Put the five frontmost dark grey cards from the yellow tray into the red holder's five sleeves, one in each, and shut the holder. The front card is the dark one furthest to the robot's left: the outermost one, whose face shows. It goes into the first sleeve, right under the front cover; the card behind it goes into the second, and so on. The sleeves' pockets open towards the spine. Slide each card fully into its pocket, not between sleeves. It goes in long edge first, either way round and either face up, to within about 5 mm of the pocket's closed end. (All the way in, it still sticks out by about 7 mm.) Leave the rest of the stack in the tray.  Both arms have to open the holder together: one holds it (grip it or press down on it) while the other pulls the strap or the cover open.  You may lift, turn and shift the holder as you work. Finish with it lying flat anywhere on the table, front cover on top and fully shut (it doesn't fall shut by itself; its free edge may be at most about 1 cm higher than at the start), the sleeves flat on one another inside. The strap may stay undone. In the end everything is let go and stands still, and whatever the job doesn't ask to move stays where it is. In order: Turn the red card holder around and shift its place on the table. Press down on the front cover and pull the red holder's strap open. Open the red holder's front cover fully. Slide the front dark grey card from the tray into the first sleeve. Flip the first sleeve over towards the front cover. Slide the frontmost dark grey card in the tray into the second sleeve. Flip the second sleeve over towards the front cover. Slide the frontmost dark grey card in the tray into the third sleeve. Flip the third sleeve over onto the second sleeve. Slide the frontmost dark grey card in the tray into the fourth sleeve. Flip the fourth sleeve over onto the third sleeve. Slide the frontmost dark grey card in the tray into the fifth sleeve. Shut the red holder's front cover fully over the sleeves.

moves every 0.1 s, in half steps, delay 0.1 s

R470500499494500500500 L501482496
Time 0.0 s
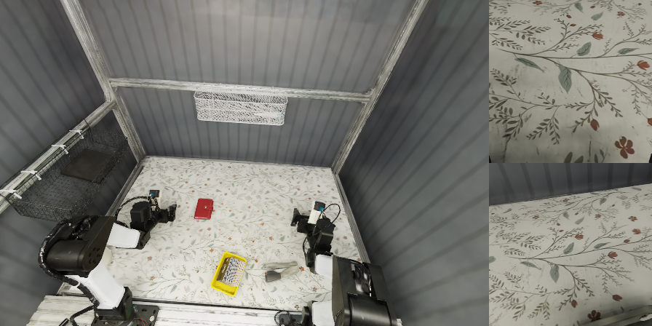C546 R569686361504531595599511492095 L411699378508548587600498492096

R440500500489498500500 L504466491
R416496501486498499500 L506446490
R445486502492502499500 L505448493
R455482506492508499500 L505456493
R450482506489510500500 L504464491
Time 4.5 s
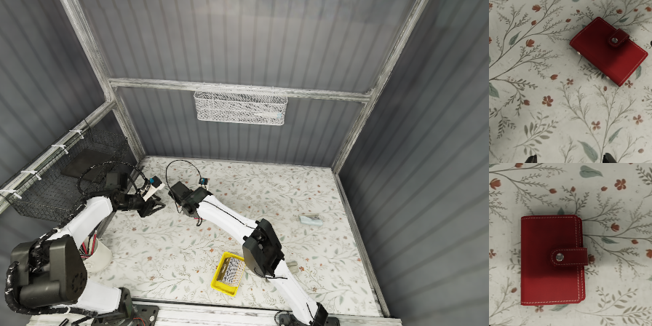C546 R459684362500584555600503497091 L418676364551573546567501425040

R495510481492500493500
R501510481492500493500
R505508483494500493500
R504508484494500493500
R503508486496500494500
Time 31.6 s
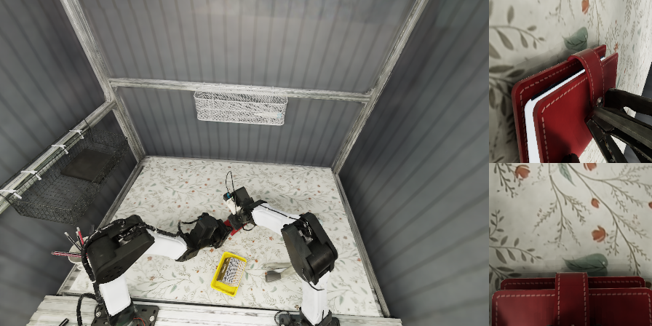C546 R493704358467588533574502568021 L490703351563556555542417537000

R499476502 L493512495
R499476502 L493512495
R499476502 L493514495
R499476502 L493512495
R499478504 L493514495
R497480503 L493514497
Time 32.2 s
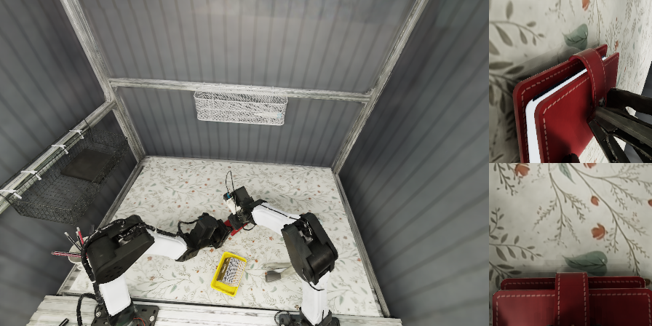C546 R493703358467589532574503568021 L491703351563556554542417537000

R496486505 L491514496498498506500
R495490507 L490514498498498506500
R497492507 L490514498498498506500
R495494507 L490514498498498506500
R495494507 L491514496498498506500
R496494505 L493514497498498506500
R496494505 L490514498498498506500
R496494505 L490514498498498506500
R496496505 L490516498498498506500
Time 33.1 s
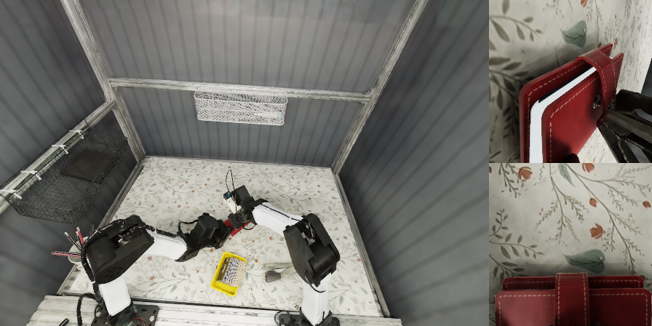C546 R493701358467589533574502568021 L491703350564556553542417536000

R498498506 L490516498498498506500
R498498506 L490516498498498506500
R499500504 L490516498498498506500
R497500503 L491516496498498506500
R497498503 L493516497498498506500
R499500504 L490516498498498506500
R499500504 L490516498498498506500
L490516498498498506500
L490516498498498506500
L490516498498498506500
L490516498498498506500
L493516497498498506500
L491516496498498506500
L490516498498498506500
L490516498498498506500
L490516498498498506500
L490516498498498506500
L490516498498498506500
L490516498496498505500
L491516496498498506500
L491516496498498506500
L491516496498498506500
L490516498495498507500
L490516498495498507500
L490516498498498506500
L493516497498498506500
R500506500 L490516498498498506500
R500512500 L490516498498498506500
R500510500500500500514 L490516498496498505500
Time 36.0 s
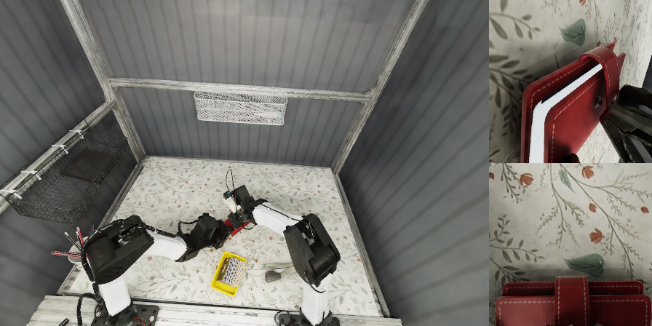C546 R493701358466588534574502568021 L491702350564555553542417536000

R500510500 L490516498495498507500
R505512493 L494514498
R515524478488500491491 L494512498
R519532469483500489494 L494512498
R522534466482500486495 L494512498
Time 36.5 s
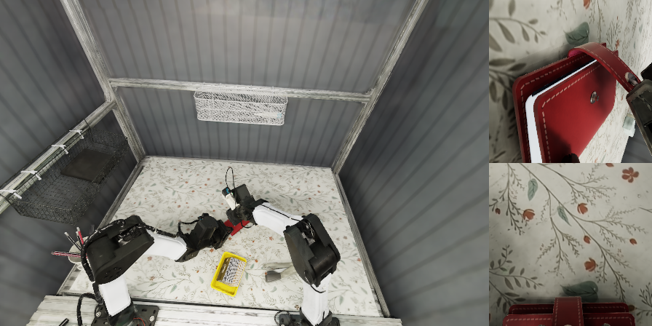C546 R490698363462583541574501568028 L491703350563556554542417537000

R522534466482500486500 L494512498
R521532468483500489500 L494512498
R518530471485500490500 L494512498
R514526475487500490500 L494512498
R512522481490500494500 L494512498
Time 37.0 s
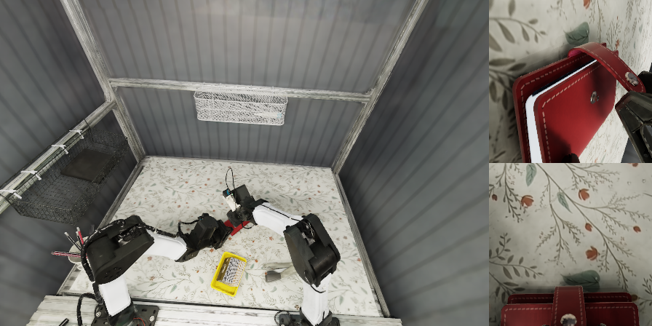C546 R492700361464585538574501568025 L491703350563556554542417537000

R508516486493498495519 L494512498
R503512493496498499519 L494512498
R501510496498500499510 L494512498
R500506500 L494512498
R499504502 L494512498
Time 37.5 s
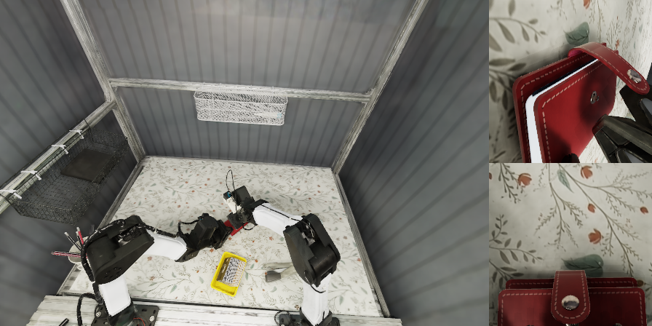C546 R493702358466588535574502567044 L491703350563556554542417537000

L494512498
R507490492 L493498495
R515476482 L491482494
R524462473 L488468491
R529442470 L490454494
R540438460516500513506 L496446500
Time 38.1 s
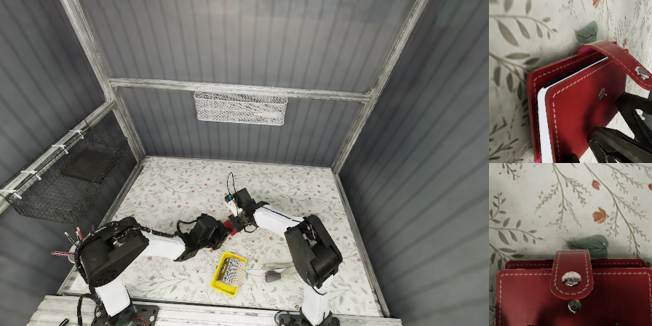C546 R495702355468589532574502567044 L489703348560561551546421540000

R550450449526498521506 L505436509507500492500
R545464456525498523500 L516426519514500486500
R533460470533498530506 L534394539525512473514
R524452477540496535506 L539388548528524472506
R524454473540496535500 L543386554531528471500
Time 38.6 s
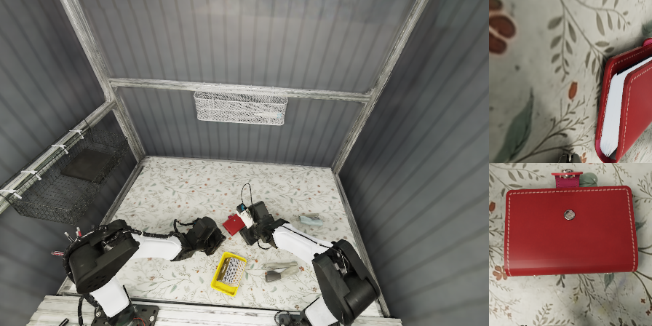C546 R507700342462583540575502567053 L482708342554573542556432547005

R526448472542496536506 L545388556533534472500
R523444475546496537505 L551384561535538471505
R524448473542494536500 L552384564536538469505
R506450491534494528500 L557384563538528468506
R489450511524494520500 L557388563538534470505
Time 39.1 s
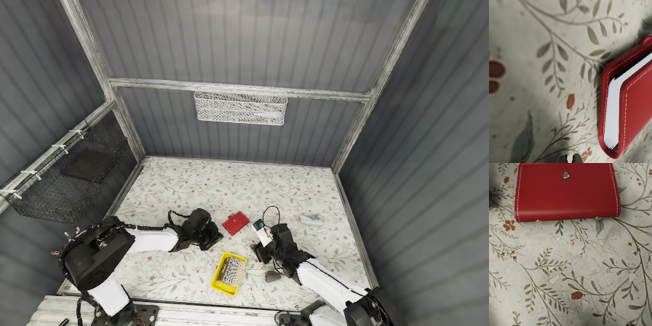C546 R517699331451568554575502566060 L480707343560575529563434540005

R480456518518494514500 L554394564537542472500
R483464515513494510500 L551392574539550472500
R486468514512494509500 L549394573539556472500
R488470515512496509500 L545400565539560472506
R489472513512496507500 L542404562538562474506
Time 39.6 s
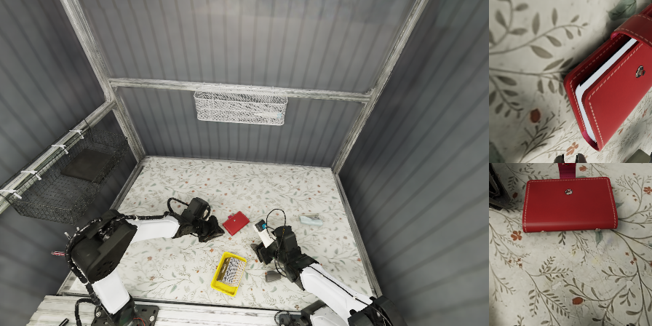C546 R516696331447563557574502567060 L482704346567574512570433525009

R492478510509498506500 L537410558538562474506
R495484507506498502500 L536414557537562476500
R498490506 L532418556537562476500
R500494504 L530422555537562478500
R500496504 L524428553537562478506
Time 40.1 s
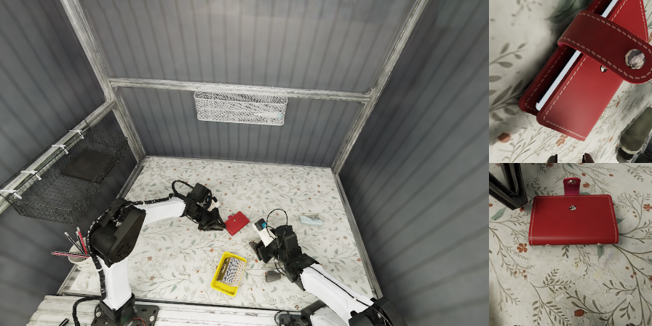C546 R515694332444559558573501569060 L483700350569572488572431501016

R501496503 L521432551534560479506
L518438548532560478506
L516442547531560480500
L514446546531560480505
R501504498 L511448543529558481500
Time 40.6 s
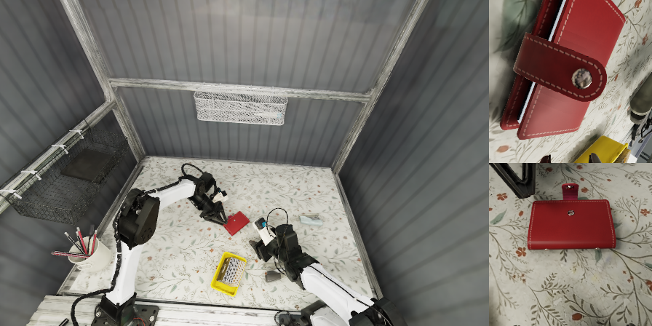C546 R515693333444559559573501569060 L484697353562571465567430476024

R501504498 L506456539529558481505
R501504498 L503464536526558484500
R501504498 L500478532526542484500
L498488527525526486500
L493486512518514492500
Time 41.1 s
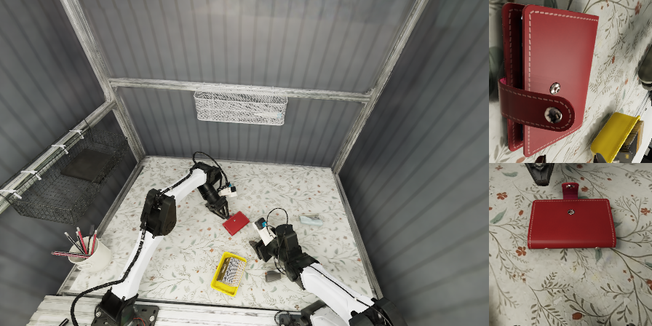C546 R515693333444559558573501569060 L485696357552569450552428454029

L501486524521506489500
L506492533524504488500
L509498538524502488500
L512496546529502486500
L515496549529500486500
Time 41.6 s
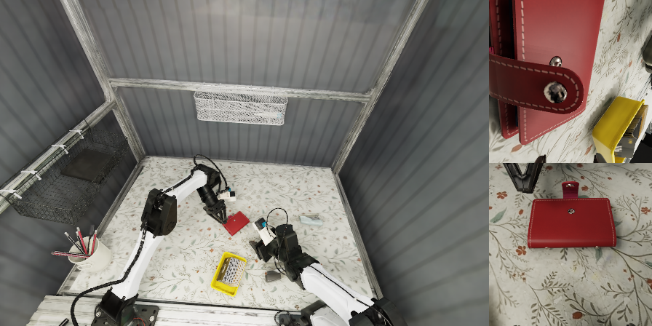C546 R515693333444559558573501569060 L483697353548568445552427455029

L515496549529500486500
L516492552532500485500
L518492552532500485500
L517490554533500483500
L519488557534500483500
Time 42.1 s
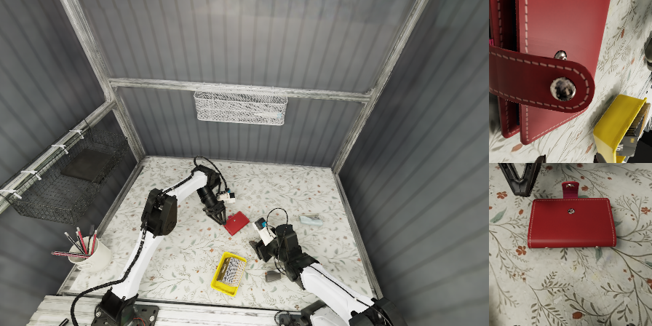C546 R515693333444559558573501569060 L482698352547568444552427456029

L518488552532500485500
L518486546529500486500
L518484537524500488500
L513484527519500490500
L510484519514500492500
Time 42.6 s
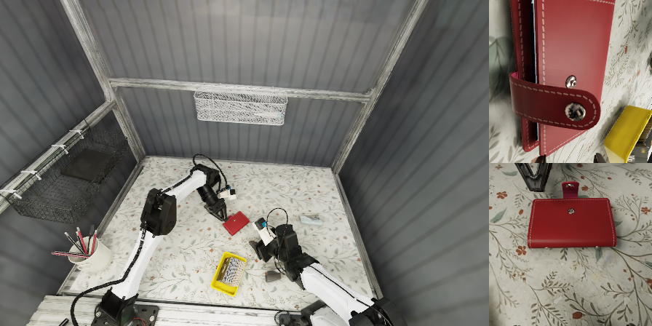C546 R515693333444559558573501569060 L484699357551570450549429450029

L506484511509500495500
L502488505
L500494500
hold
hold
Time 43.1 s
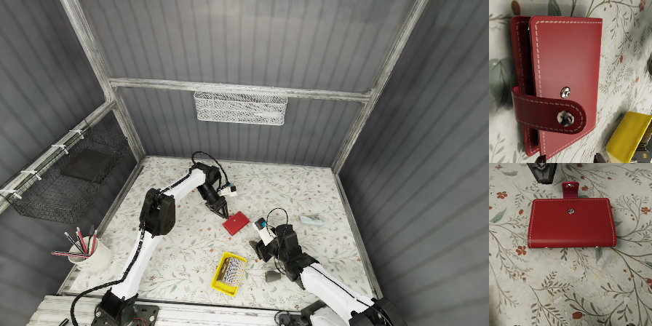C546 R515693333444559558573501569060 L485697360553572454547430446029

L499502497
L500502496
L500502496
L500502496
L500502496
L500502496
L500502496
L500502496
L502514494
L507524494
L508524497
L512520503
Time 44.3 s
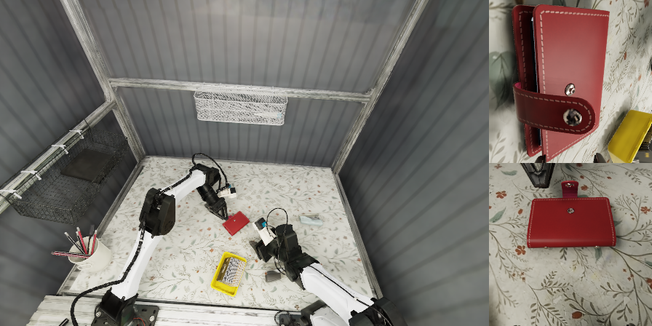C546 R515693333444559558573501568060 L484699358552571453548430447029

L512516503
L512518503
L511520500
L513520499
L512520496
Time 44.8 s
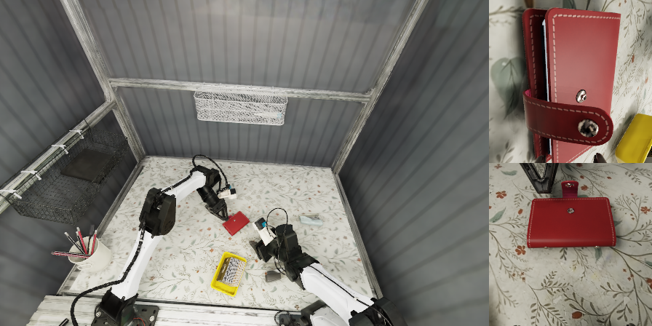C546 R515693333444559558573501568060 L484701359552571454547430446029

L515516495
L516510493
L517506494
L517500494
L516496498
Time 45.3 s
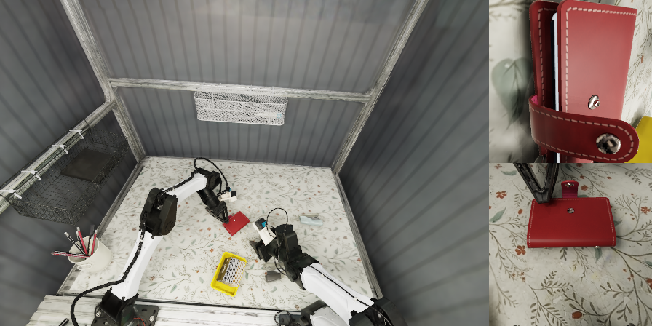C546 R515693333444559558573501568060 L485704358552571453548430447029

L514496497
L513496499
L512496498
L513496499
L512496498
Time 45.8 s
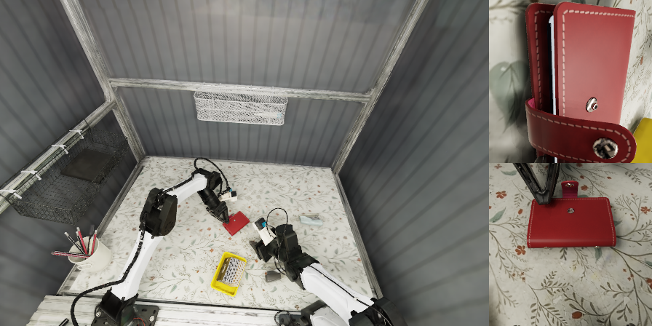C546 R515693333444559558573501568060 L485704358552572453548430446029

L512496498
L507496498
L504498501
hold
hold
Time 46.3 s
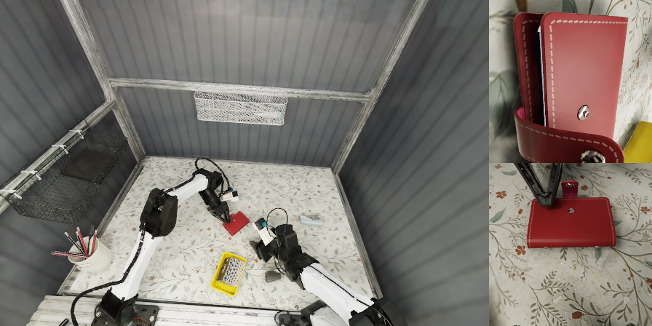C546 R515693333444559558573501568060 L487704357553571454548430446029

hold
L500496500
L502492501
L503490499
L503486499
L504480500
L505476498
L506472496
L507470494
L509468493
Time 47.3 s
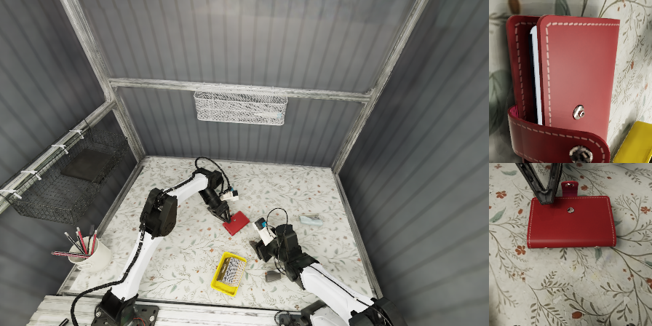C546 R515693333444559558573501568060 L487702357553571454548430447029

L512468492
L513468490
L513468488
L510474491
L506480496
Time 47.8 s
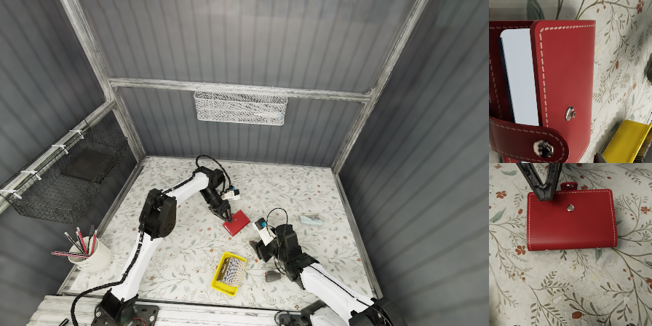C546 R515693333444559558573501568060 L489698356553571454548430446029

L503488499
L502490501
L502490501
L502490501
L500494500
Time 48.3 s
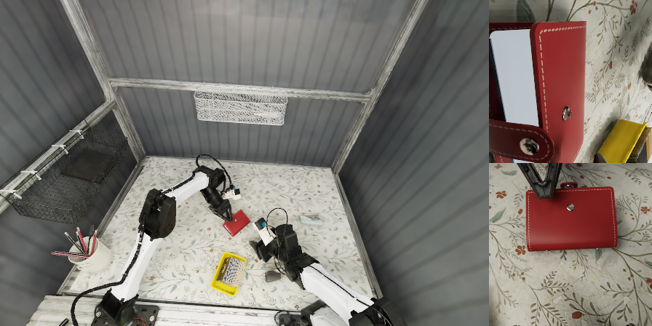C546 R515693333444559558573501568060 L489697356553571454548430446029

hold
hold
hold
hold
hold
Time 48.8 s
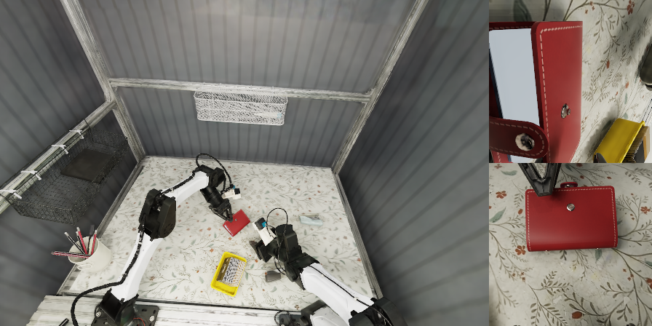C546 R515693333444559558573501568060 L489696355553571454548430447029

R492496488493492491505 L513490488
R483492478487484480505 L524476477
R478486470481478471508 L535470465
R476486463479474466505 L541468456
R483500455474474462507 L541478456
R489512446469474458505 L540490460
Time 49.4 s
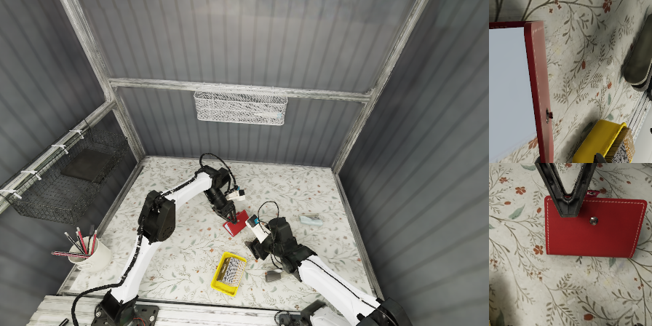C546 R511688331445568549565497576070 L495691349552571453547430446029

R490514444467474457508 L538502463
R492510443468472455505 L538508463
R494508444470472456507 L539516466
R497506443470472456505 L541520467
R497506441470472456508 L539532472
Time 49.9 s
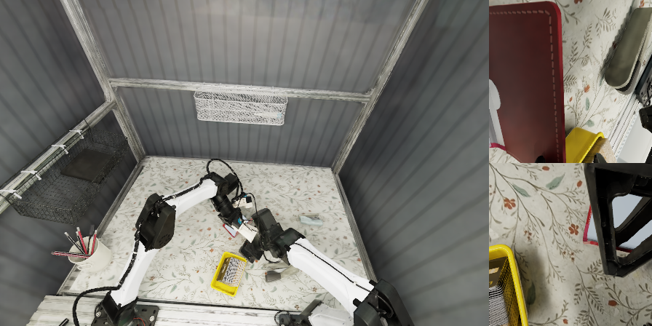C546 R505686325456585529550496586081 L502690340551571452548430447029

R500504440470472456505 L537540478
R498504439470472456507 L531550486505496498500
R501506438468472455505 L526556493505496498500
R495512436475480464500 L519550501506496496500
R492518432482490474500 L512546507506496496500
